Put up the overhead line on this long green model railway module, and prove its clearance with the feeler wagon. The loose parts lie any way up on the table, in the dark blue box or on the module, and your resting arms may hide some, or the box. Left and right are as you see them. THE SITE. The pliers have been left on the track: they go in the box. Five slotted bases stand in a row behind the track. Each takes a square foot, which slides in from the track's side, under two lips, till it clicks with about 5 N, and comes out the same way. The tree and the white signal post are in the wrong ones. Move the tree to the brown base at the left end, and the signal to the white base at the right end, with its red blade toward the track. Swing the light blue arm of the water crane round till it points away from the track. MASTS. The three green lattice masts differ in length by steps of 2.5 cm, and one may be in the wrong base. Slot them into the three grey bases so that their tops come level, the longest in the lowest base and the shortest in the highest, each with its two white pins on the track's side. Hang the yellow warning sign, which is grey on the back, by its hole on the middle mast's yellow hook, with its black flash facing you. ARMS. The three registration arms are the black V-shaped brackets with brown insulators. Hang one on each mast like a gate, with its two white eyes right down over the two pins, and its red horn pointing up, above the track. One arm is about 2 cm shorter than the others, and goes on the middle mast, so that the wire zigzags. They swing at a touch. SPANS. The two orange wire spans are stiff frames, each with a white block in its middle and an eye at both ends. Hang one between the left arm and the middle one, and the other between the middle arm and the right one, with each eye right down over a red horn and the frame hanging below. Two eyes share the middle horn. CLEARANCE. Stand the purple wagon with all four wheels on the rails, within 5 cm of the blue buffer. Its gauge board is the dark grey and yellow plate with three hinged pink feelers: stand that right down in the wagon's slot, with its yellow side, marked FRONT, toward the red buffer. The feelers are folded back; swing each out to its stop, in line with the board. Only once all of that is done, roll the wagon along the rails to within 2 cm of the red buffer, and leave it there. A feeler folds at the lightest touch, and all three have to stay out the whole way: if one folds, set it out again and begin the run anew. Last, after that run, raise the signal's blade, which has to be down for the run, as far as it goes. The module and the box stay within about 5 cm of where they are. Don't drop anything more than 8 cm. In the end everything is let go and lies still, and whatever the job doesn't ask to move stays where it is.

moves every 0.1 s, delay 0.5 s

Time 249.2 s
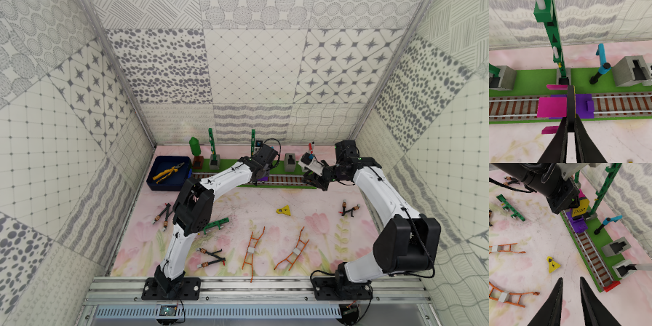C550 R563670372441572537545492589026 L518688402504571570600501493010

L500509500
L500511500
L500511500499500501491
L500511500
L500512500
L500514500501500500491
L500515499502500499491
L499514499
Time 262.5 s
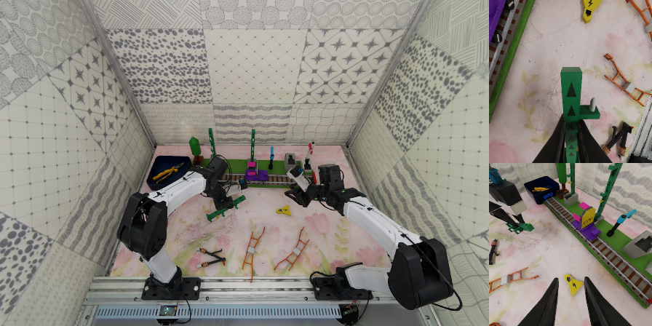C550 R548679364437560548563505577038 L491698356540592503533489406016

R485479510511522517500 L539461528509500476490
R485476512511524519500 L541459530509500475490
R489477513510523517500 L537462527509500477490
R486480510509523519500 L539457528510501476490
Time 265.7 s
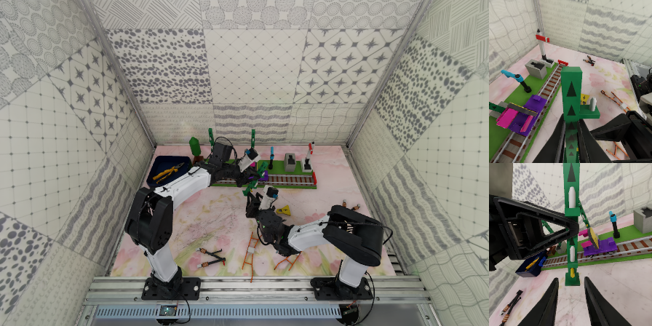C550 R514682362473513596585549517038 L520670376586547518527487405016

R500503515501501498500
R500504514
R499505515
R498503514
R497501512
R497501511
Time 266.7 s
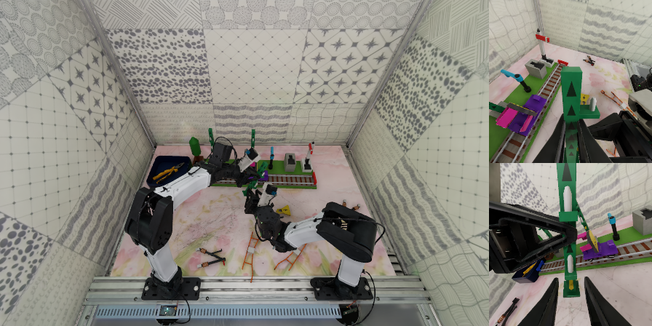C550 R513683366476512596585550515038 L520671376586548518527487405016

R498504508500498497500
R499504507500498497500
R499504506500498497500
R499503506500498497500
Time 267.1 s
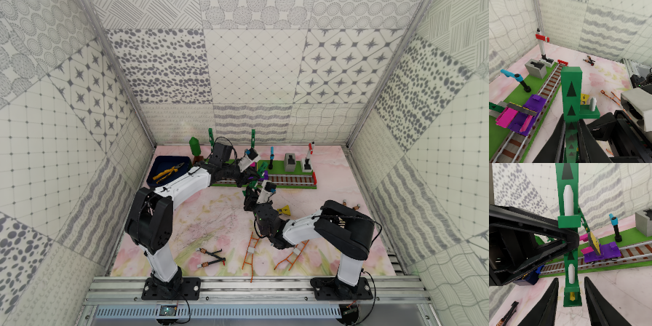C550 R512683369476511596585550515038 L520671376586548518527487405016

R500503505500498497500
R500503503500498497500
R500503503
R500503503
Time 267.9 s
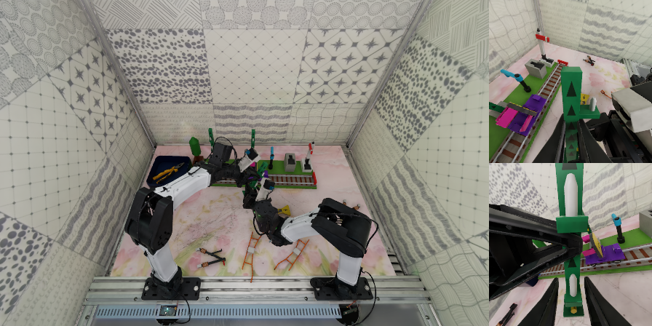C550 R511683372476511596585550516038 L520671376586548518527487405016

R500502500
hold
hold
R501500500500501501462
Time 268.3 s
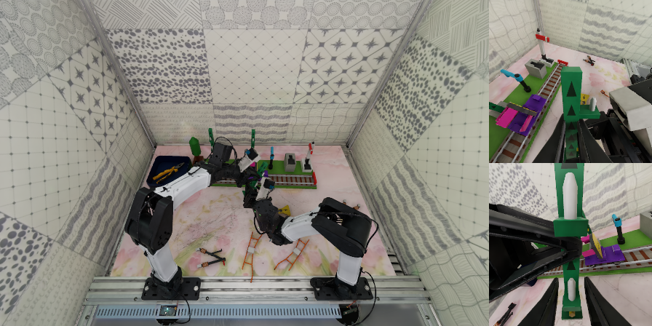C550 R512683372475511596586549517038 L520671376586548518527487405016

R501500500500501501462
R501500500500501501483
R500500500500500500486
R500500500500500500486
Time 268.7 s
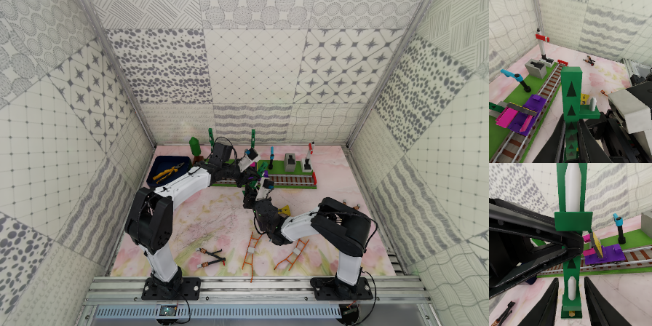C550 R511684372474512596586548517038 L520671376586548518527487405016

R500500500500500500486
hold
hold
hold
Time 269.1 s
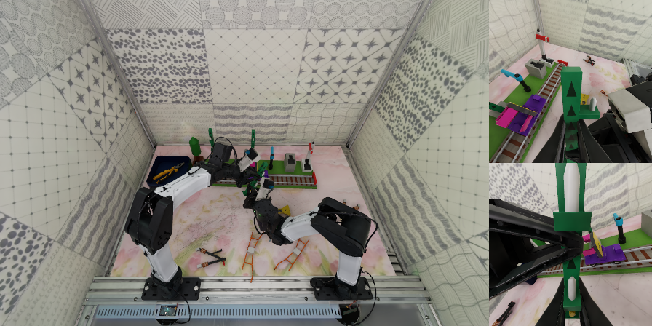C550 R511684372474512596586548517016 L520671376586548518527487405016

hold
L500500500500500500523
L500500500500500500523
L500500500500500500520
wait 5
L495497499
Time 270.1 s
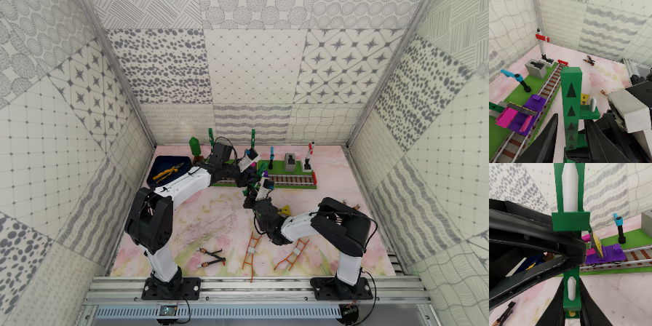C550 R511684372474512596586548517016 L520671376586548518527487405037

L490494499
L483490497
L476485494
R512499509501502497490 L468482496501496500500
R524497518503504494490 L464480496501493501500
R532496523504505493490 L465482496501491502500
R536495524504505492490 L464487499500489503500
R535492522505503492490 L462492501499487504500
R532489520506502492490 L462494502499487505500
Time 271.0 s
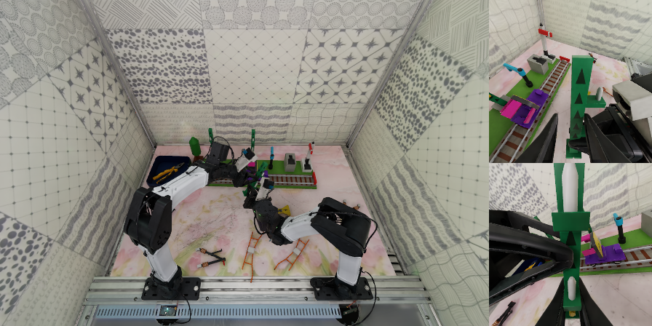C550 R511684372474512596586548517016 L515672377585550518529485406038

R532485520507502492490 L461493503499486505500
R532483520507502492490 L461491503499485505500
R530482519507502493490 L462492502499485505500
R531482520508503493490 L474493500499489503500
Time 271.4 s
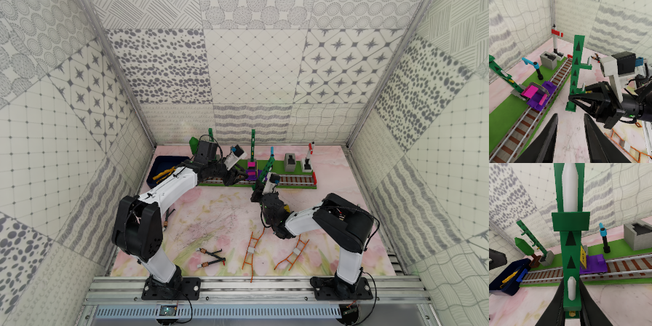C550 R522685381483513598591540511016 L505668377582551526538486409038

R532481520508503492490 L485494498500494502500
R530481520508503492490 L493494497
R530483521507503492490 L495494496
R529483523507503491490 L496493497
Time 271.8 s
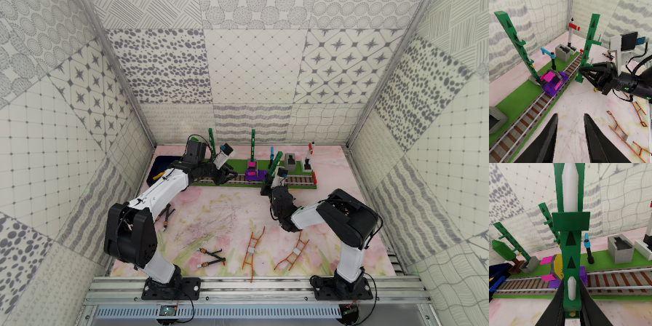C550 R532685388488512599595531507016 L495668379576555535550486414038

R527483524507503491490 L496493497
R528484526507503491490 L497493497
R527486525507503491490 L497495498
R524487523506502491490 L499497499
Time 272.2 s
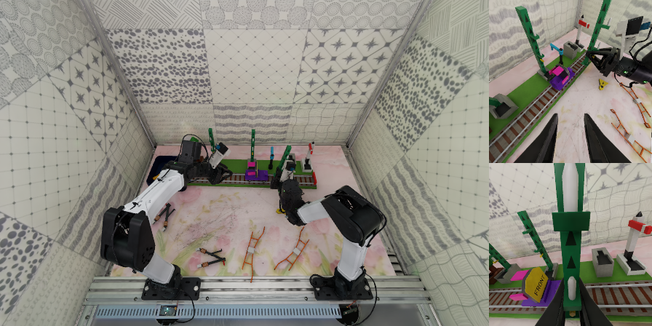C550 R546683396496509600598520502016 L489668380571558540557487419038

R515487517506501494490
R507491516505499496490
R501494516505498498490
R500497516505498499490
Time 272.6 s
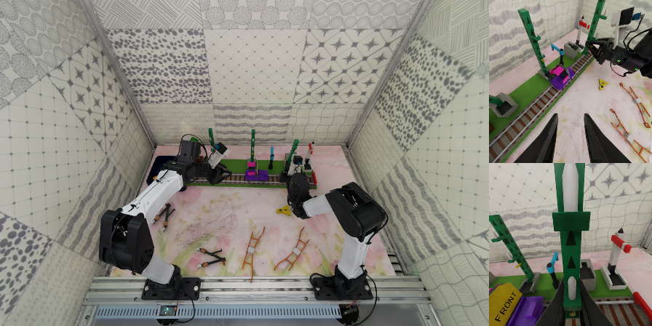C550 R557681403503506600599510496016 L488667379570558541557488419038

R501497514505499500490
R500495511505499501490
R500492510505499501490
R500491510505499501490
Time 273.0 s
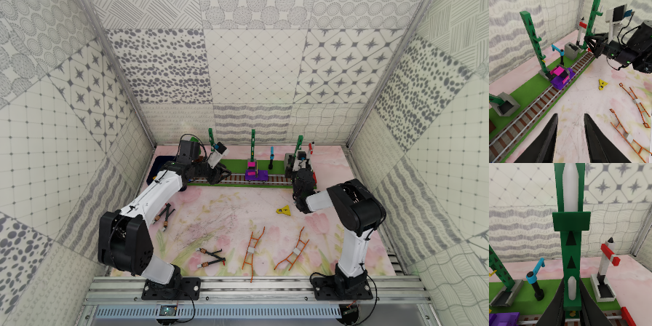C550 R564681409507504600600502493016 L488666379570558541558488419038

R501491510505499501490
R501493510505500501490
R500493507504499501490
R499492505504499501490
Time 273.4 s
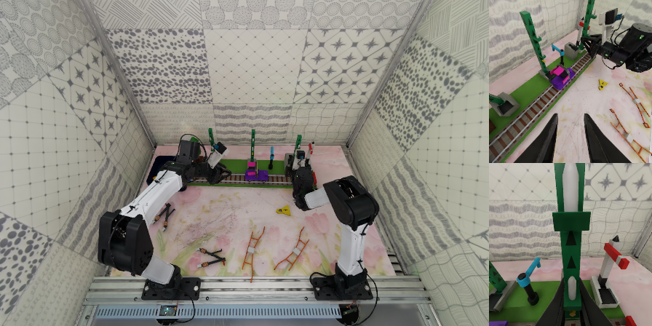C550 R564684413507504600600500493016 L488666379570558541558488419038

R498490503504499502490
R498490502505499502490
R498490502504499502490
R498490502504499502490
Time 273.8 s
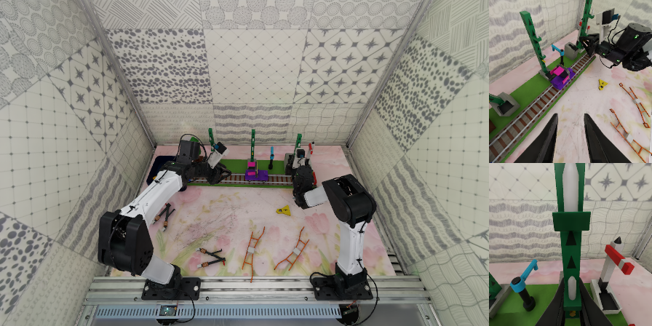C550 R565685416507503600600500493016 L488666379570558541558488419038

R499491502504499502490
R499493501503500501490
R500496500
hold
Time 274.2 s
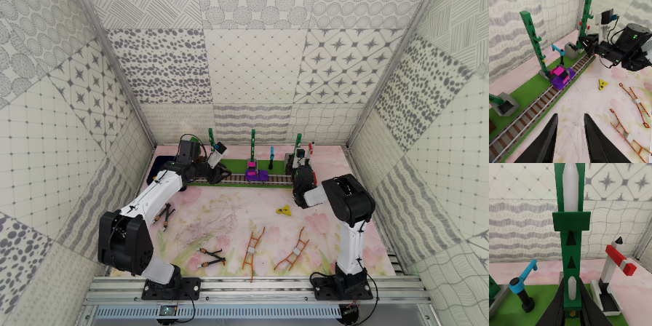C550 R565685416507503600600499493016 L488666379570558541558488419038

hold
hold
R499509501
R499515502500500501490
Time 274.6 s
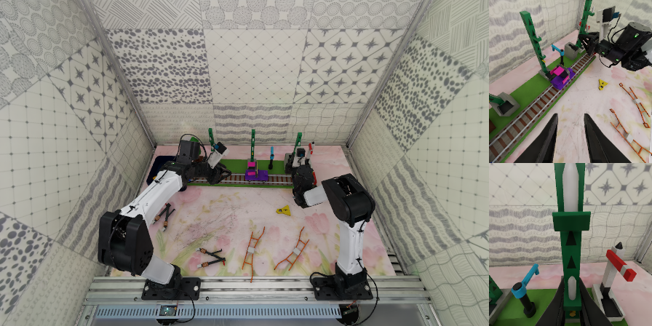C550 R565682417506499600600501494016 L488666379570558541558488419038

R499517503
R499516502
R500509501500500501490
R500505501
R500502501
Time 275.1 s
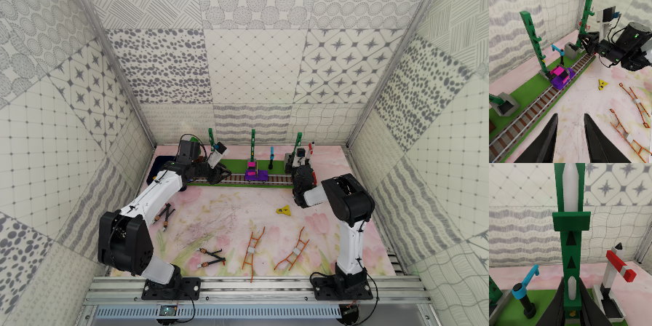C550 R565683417506499600600501494016 L488666379570558541558488419038

R500504501
R500506501
R501509501499500501490
R501510501
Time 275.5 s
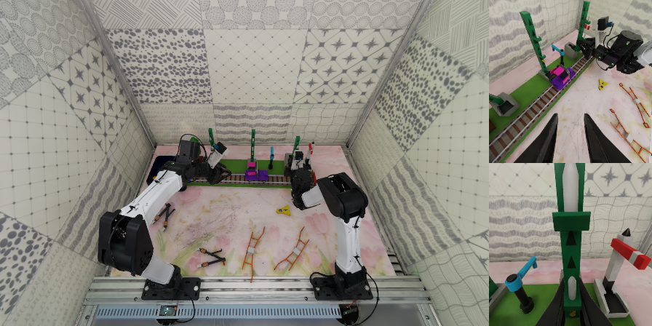C550 R565689418506501600600500494016 L488666379570558541558488419038

R501506500
R501506500
R501506500
R501506500
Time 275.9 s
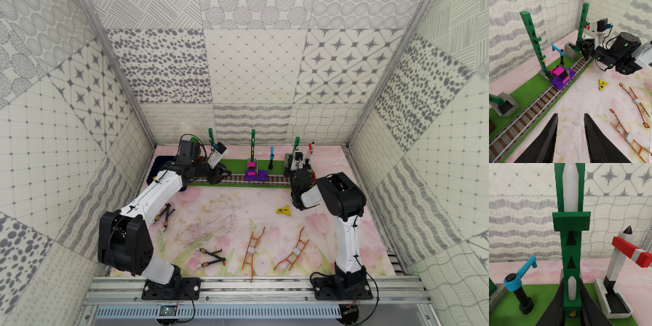C550 R564690418506500600600500494016 L488666379570558541558488419038

R501506500
R501505500
R501505500
R501505500
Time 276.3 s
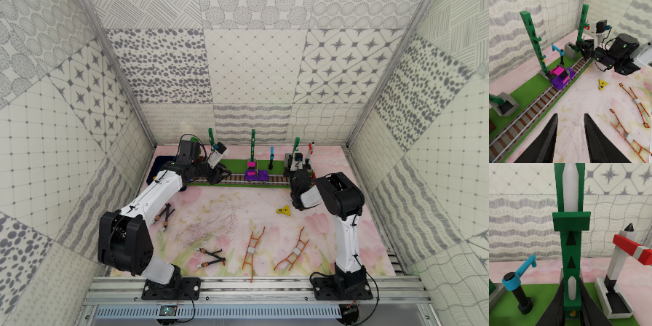C550 R564691418506500600600501494016 L488666379570558541558488419038

R500505499
R500505499
R500505499
R500505499
R500505499
R500507503
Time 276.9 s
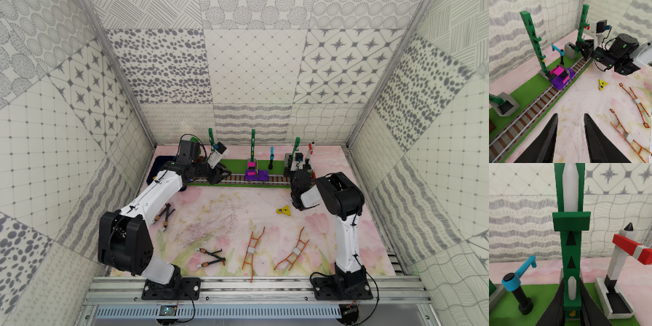C550 R565691418506500600600502494016 L488666379570558541558488419038

R500509506
R501509509
R501509510
R501509510497500499490
R500509509497500499490
R500509509497499499490
R499508509497499499490
R499507508
R500505508498500499490
